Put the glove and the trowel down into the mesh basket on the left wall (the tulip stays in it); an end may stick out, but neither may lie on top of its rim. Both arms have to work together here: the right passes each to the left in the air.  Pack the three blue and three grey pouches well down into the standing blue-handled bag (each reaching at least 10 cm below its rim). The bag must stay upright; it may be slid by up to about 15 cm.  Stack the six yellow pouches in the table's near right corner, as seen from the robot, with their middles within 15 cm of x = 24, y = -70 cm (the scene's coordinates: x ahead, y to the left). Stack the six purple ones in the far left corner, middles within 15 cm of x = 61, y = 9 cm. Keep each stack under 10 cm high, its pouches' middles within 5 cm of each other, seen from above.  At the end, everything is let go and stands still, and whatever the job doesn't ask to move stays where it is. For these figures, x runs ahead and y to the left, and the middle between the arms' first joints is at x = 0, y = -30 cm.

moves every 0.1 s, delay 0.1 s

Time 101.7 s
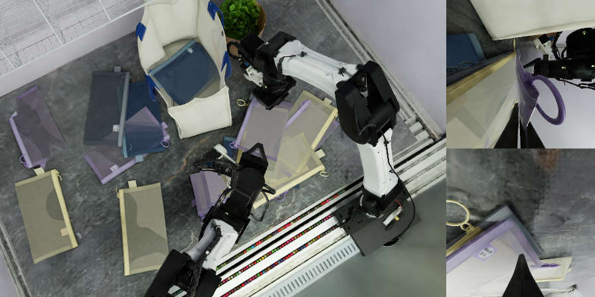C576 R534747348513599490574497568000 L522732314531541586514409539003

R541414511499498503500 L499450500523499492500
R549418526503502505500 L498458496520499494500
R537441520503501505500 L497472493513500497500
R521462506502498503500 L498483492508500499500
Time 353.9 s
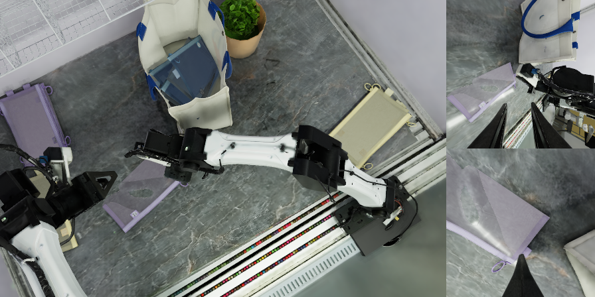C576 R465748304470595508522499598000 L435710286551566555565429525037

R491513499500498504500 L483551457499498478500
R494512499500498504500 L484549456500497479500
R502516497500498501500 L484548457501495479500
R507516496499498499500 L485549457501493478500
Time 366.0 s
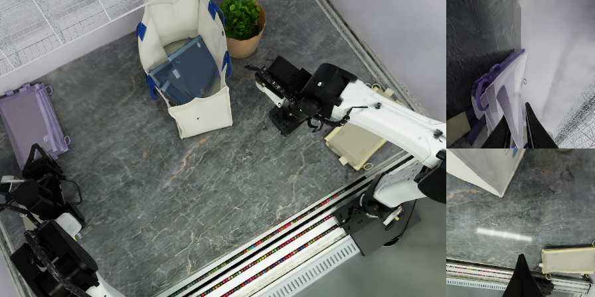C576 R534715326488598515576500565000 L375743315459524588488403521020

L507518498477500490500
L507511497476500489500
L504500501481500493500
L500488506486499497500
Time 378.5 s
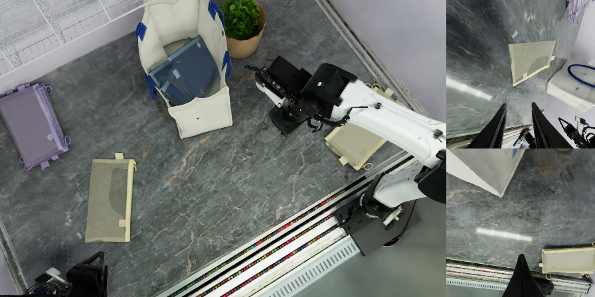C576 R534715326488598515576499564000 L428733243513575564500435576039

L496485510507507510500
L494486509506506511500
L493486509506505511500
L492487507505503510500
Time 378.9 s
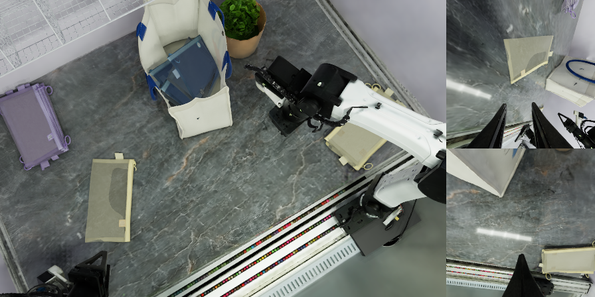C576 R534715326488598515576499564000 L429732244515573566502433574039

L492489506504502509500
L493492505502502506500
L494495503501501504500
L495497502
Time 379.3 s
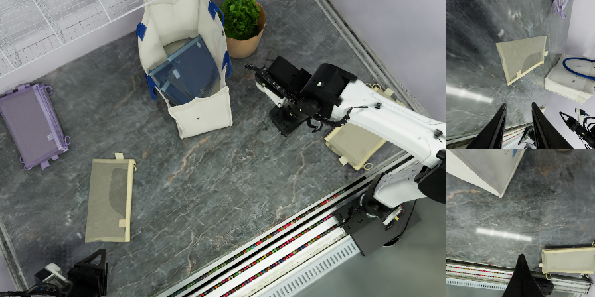C576 R534715326488598515576499564000 L428730245512572568509431572039

L498499500
hold
hold
R487500483506499509500 L491501505509497502500
R474501465512498518500 L482503510519494505500
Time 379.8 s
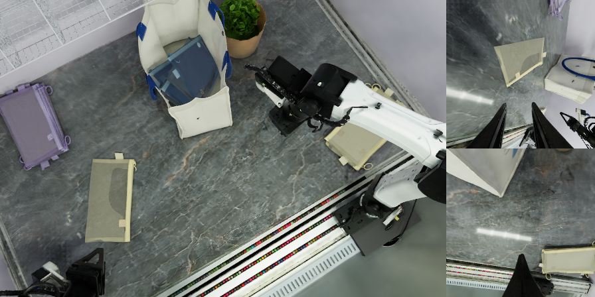C576 R534716325488598515576499565000 L427729246511571569510430571039

R458501454514492521500 L482508509523492504500
R444494460515488523500 L486514505523491500500
R430495477513488520500 L493518500518490495500
R425502485511487514500 L499522496515490492500
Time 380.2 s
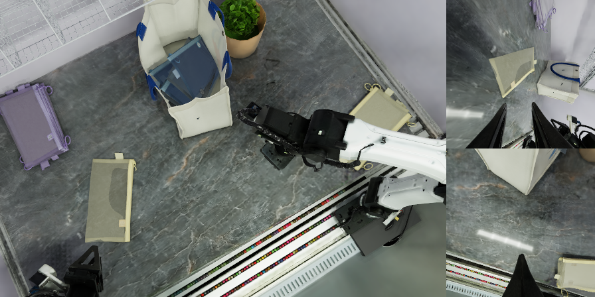C576 R524719308473594521565502576000 L423732247503557582508418557039

R422507492510488510500 L501516496510493493500
R418505495509488509500 L501509498506495495500
R415501497509487510500 L499502501504498498500
R415500498509486510500 L501502500502498498500
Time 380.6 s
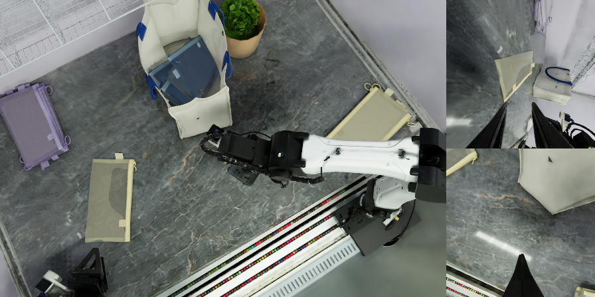C576 R503727302467592522554499584000 L423736247501550587502413550039

R417504498508485510500 L503504499501498497500
R419507499507485509500 L504505498501498496500
R419507501505485510500 L504504498501498496500
R417505502504484512500 L503503499500499497500
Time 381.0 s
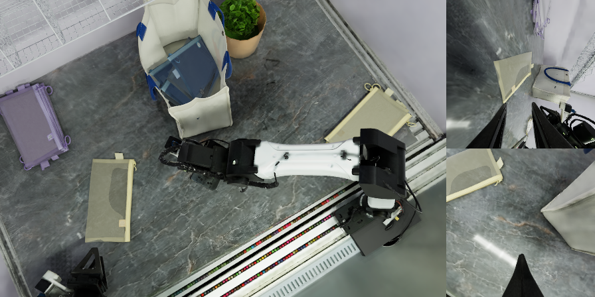C576 R479733301460589522542496591000 L423736247500549587501413549039

R416503503503485514500 L502502499
R416501504502485515500
R417501506502486517500
R418502506501486518500
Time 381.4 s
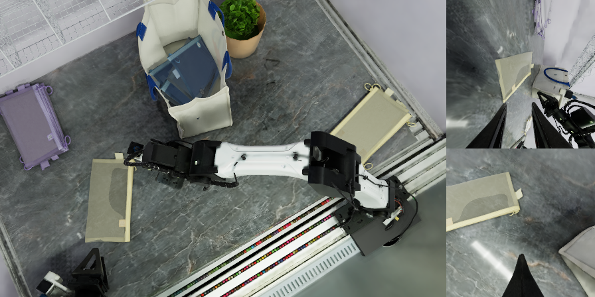C576 R455738302450584519530497595000 L423737246500548587499413548039

R422506506502487519500
R423508507502488520500
R436513506502490518500
R447515504502492516500
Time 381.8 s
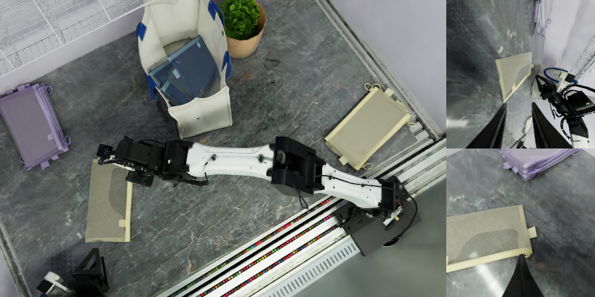C576 R433744303436576514520499598000 L423737246500548587499413548039

R467513503501495511500
R479508504501497509500
R487501504501498508500
R491504503501498506500
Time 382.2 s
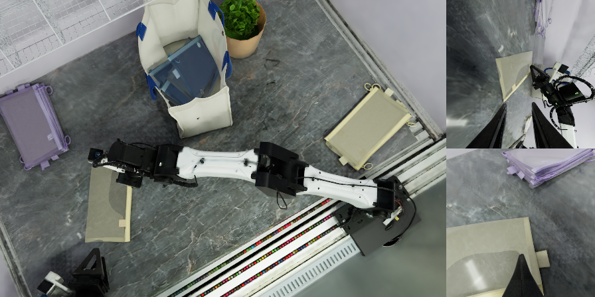C576 R424751303431571512517500599000 L423737246501549587498413549039

R497512503500498504500
R500515502500498502500
R503515501
R506515501499498497500
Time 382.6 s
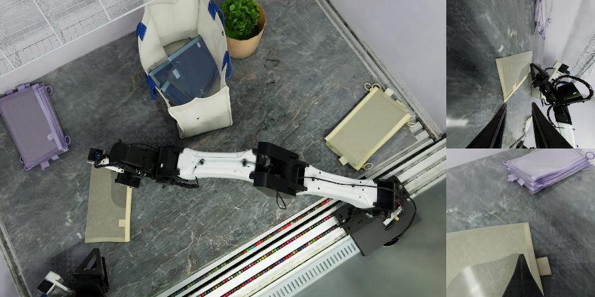C576 R422751304426566513517500599000 L423737246501549587499413549039

R507515501499498496500
R508515501499498495500
R508515501499498495500
R508515501499498495500
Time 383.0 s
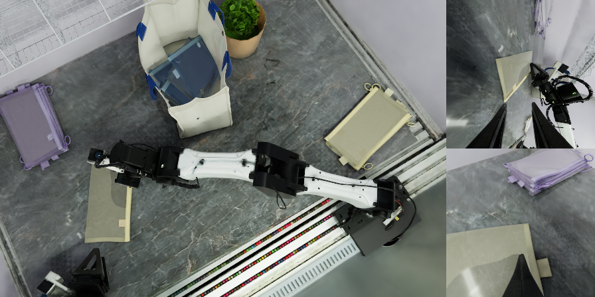C576 R422751304426566513517500599000 L423737246501549587499413549039

R508515501499499495500
R508515500499499495500
R508514500499500495500
R507514501499500495500
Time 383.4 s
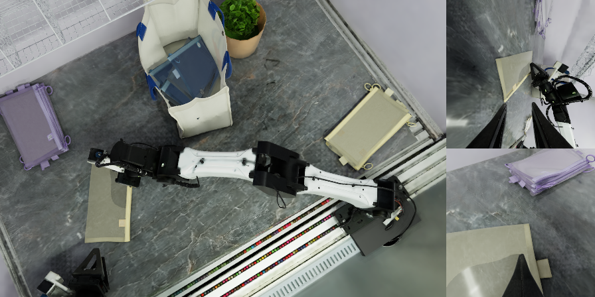C576 R422752304425565511515500599000 L423737246501549587499413549039

R507513501499501496500
R507513500500501496500
R507513500500501496500
R507512501500501495500
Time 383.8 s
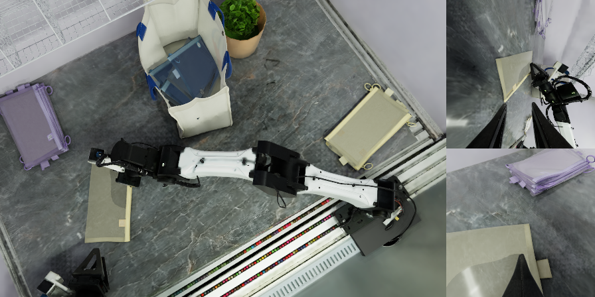C576 R422752304425565511515501599000 L423737246501549587499413549039

R507513500499501495500
R506512500499501495500
R506512500499501495500
R506512500499501495500
R506512500499501495500
R506512500499501496500
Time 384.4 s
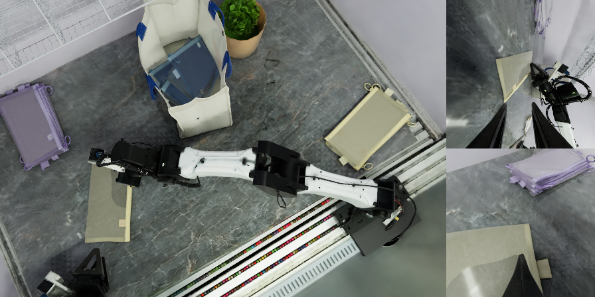C576 R422751304425565511515501599000 L423737246501549587499413549039

R505512500499500496500
R504512499499500497500
R504511499499500497500
R504512500500500497500
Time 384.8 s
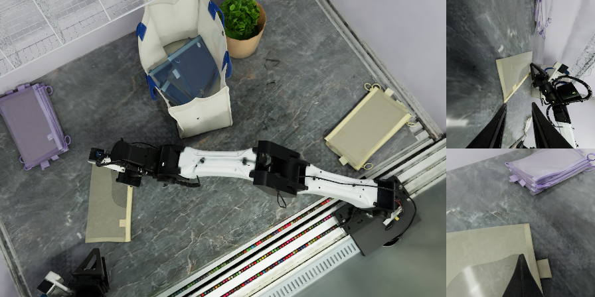C576 R422752304425566511515501599000 L423737246501549587499413549039

R504511500500501497500
R504511500500501497500
R504511500499500497500
R504511500499500497500
R504511500499500497500
R504511500500501497500
R504512500500501497500 L492504507501498503500
R504512500500500497500 L484508515502497507500
R504511500499500497500 L487514520502499506500
R504511499499500497500 L492516522502500505500
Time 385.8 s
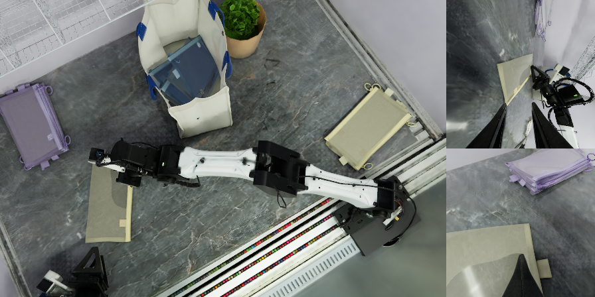C576 R422752304426566511515501599000 L422739248499548587500412548039

R504512500499500497500 L494516516502500504500
R504511500500501497500 L496517509502501505500
R504511500500501497500 L498520504501500501500
R504511500500500497500 L503522502500500498500
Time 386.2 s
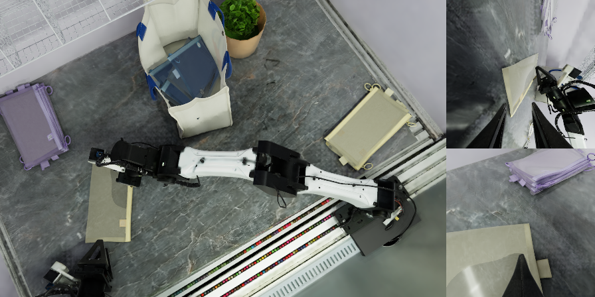C576 R422752304426566511515501599000 L422747252500548588500412548039

R504511500499500497500 L503514502
R504511500499500497500 L502508501
R504511500500500497500 L499507505497498500500
R504511500500501497500 L496506510496496500500
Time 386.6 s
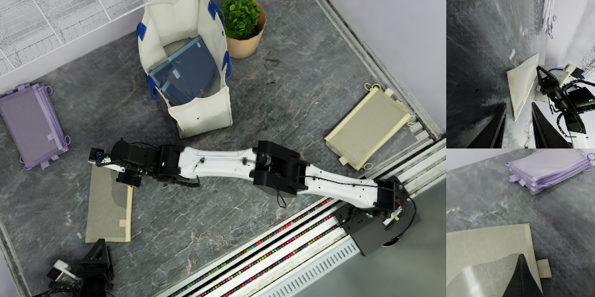C576 R422752304426566511515501599000 L422749253501545589500411545038

R504511500500501497500 L497506514496496500500
R504511500499500497500 L497506514496496499500
R504511500499500497500 L500509512496496496500
R504511500499500497500 L503511511496497494500
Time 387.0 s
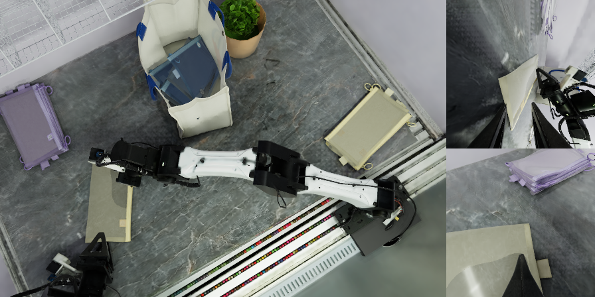C576 R422752304426566511515501599000 L422749257500546589502411546038

R504512499 L503498514498498497500
R504512499 L503484518501500500500
R504512499 L500472518511501505495
R503512496 L496460518524504511495
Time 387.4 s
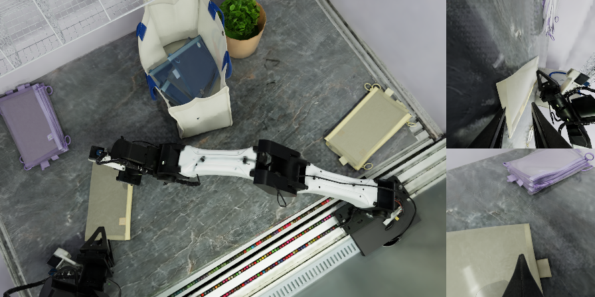C576 R423751305426566511516500599000 L422748260499547588499412547037

R503512495 L501473512524504505492
R503513495 L506486507522504498492
R503513495 L506486505516504499492
R503513495 L503483505513503502492
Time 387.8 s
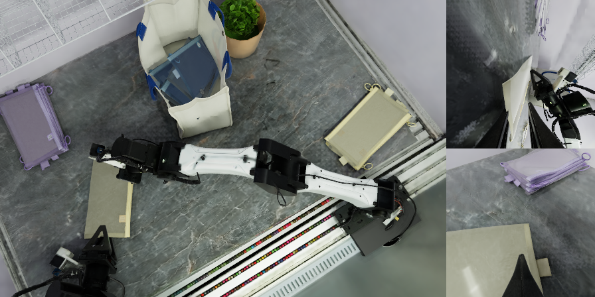C576 R423751306426566512516500599000 L423748262499535594495407535027

R503513494 L501480506509503505492
R503513494 L501483506508504505492
R503513494 L501485505506504505492
R503514494 L501487505506504504493
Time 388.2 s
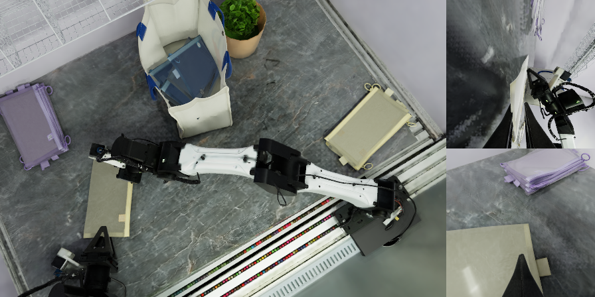C576 R423751306426566512516500599000 L423747262499530595495405530015

R503514494 L501489504504503504494
R503514494 L501492503503502503495
R503515493 L500495502502501502495
R503515493500500497500 L499497501
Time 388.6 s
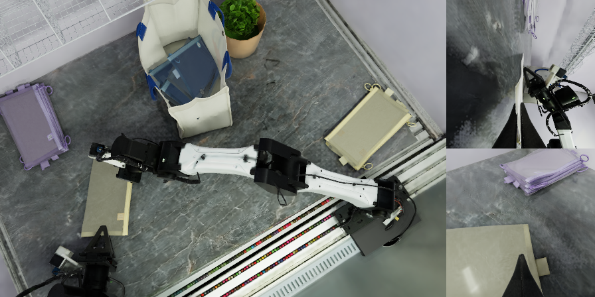C576 R423751306426566512516500599000 L423744263500526596498404526004

R503515493500499497500
R503516493500499497500 L500503500
R503516492499499497500 L500503500
R496503493500499500500 L501502500499499497506
R489491494500499504500 L502500499499499496500
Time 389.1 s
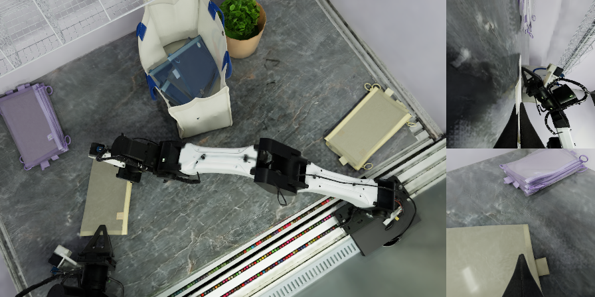C576 R423750307426566512516500599000 L423743263501525597499403525003

R496464494502500514500 L502486500502500495500
R503437494504500526500 L502472500505500494500
R524430495505503523500 L501462500507500497500
R534427496505505518500 L499457500509500502500
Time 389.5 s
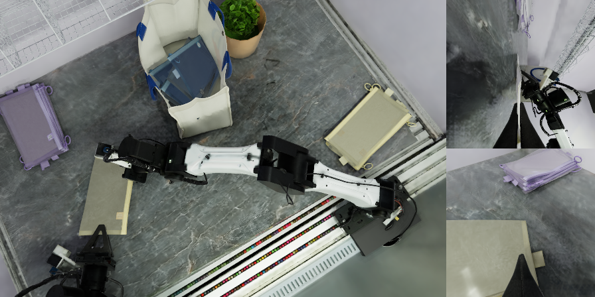C576 R429750306425565514517499598000 L424739263501523597497403523004

R544425499504508512500 L498466501508500503500
R552426501504511507500 L496476501506500504506
R557424502503513506500 L496486500504500502500
R551408505505514511500 L497495499
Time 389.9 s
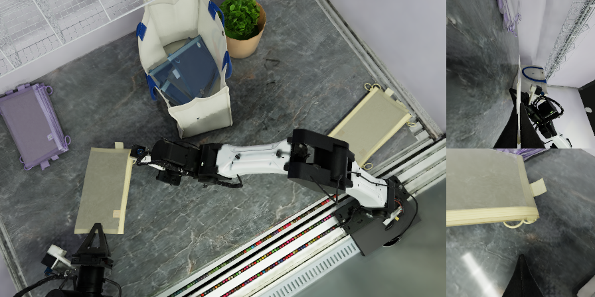C576 R455749306437575519524495597000 L424730263501517599499401517003

R546394508505515516500 L496496499
R543392510505516518500 L495497499
R544399514504516517500 L496498499
R546408517502517516500 L497498499
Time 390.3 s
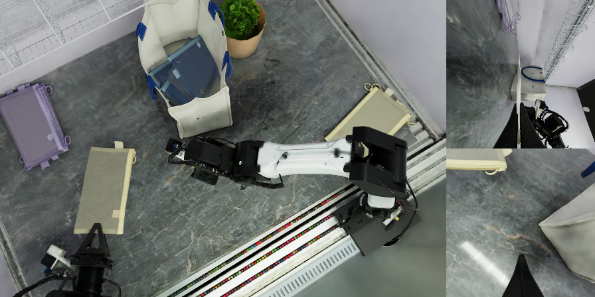C576 R481735306449581528535490593000 L424730263501516599498401516003

R548417523500517515500 L498498500
R549422529499517515500 L498499500
R548429535499517516500
R546435537499516516500
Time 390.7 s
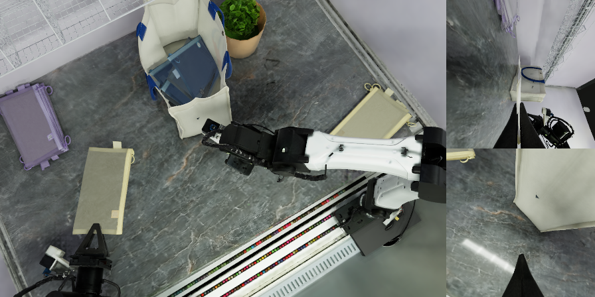C576 R504722312459585534549490586000 L423729263501516599498401516003

R542443541498515516500
R539449545498514515500
R536455552499513514500
R532458556501512514500
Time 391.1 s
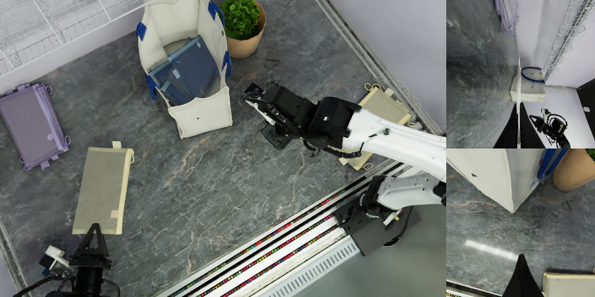C576 R528717325472590534567493574000 L423729263500516599498401516003

R528457563504511514500
R525457569507510513500
R525461577510511512500 L500500500500500500506
R528466582512513510500
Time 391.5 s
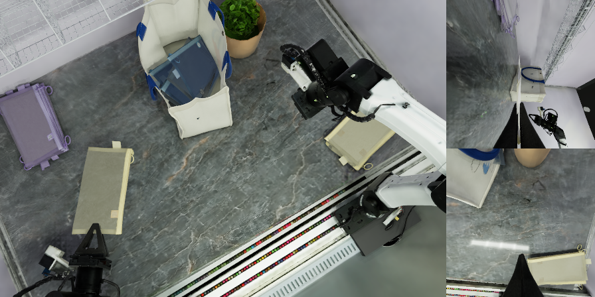C576 R548717341483595527581498558000 L423729263500516599499401516003

R511464564515507511500
R493461546518501512500
R478458532520496513500
R475457530521495513500
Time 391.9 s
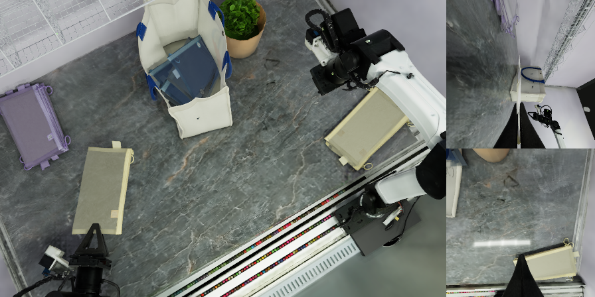C576 R559719352489597522588499547000 L423729263500516599499401516003

R475457532522496513500
R476457533522497513500
R478461531521498512500
R482468527519499510500
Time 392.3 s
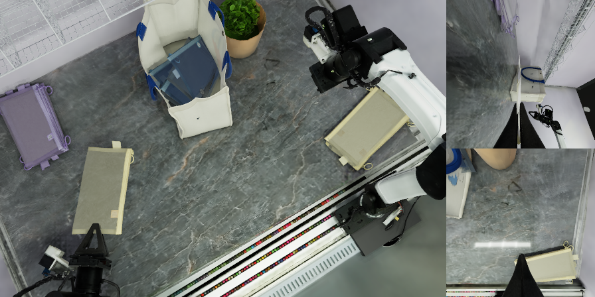C576 R557715354485595526587501549000 L423729263500516599499401516003

R487477522515499507500
R490486519511500505500
R493492516508500504500
R495495513506500503500
